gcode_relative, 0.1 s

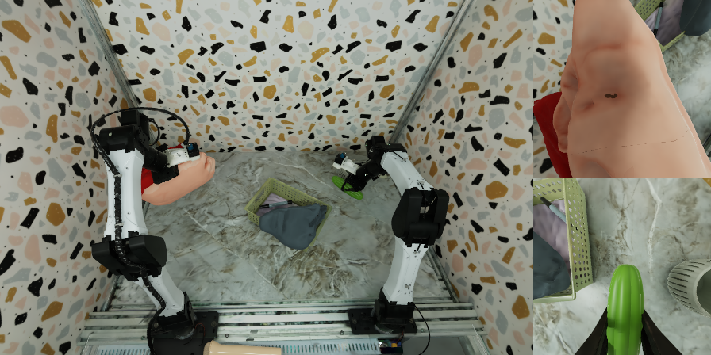R 447 -264 124, 17 40 -90, 79 -60 -11, 35. L 371 324 309, 41 -25 -88, -88 -36 -31, 4. Camera -125 62 875, 64 -2 -77, -2 -100 0

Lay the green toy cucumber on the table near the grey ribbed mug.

T1 G91 G1 X2.7 Y-5.5 Z-8.2 A0.0 B-0.1 C-2.5 S0.0
T2 G91 G1 X0.0 Y0.0 Z0.0 A0.0 B0.0 C0.0 S0.0
